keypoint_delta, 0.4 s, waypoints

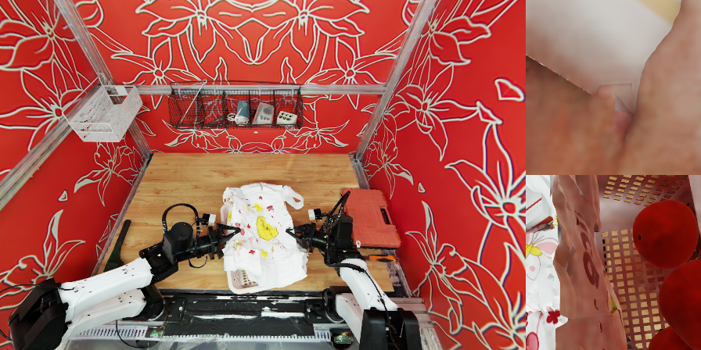R 93 728 358, -88 24 40, 23 97 -7, 13. L -98 705 327, 88 27 39, 22 -96 17, 70. Camera 871, 0 76 65, 100 0 0

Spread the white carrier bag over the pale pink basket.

R502490502500520488495493488 L504495485487540504507464510
